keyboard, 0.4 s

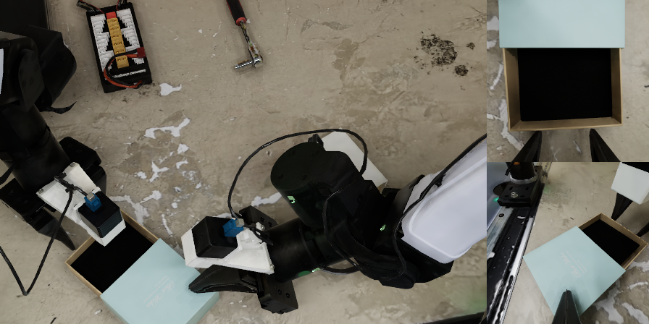R -43 677 236, -85 49 -18, -20 0 98, 0. L -186 698 315, 29 91 -29, -67 -2 -75, 48. Camera 725, 0 87 50, 100 0 0

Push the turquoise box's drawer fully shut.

L> d20 f1 s20 k2 l2
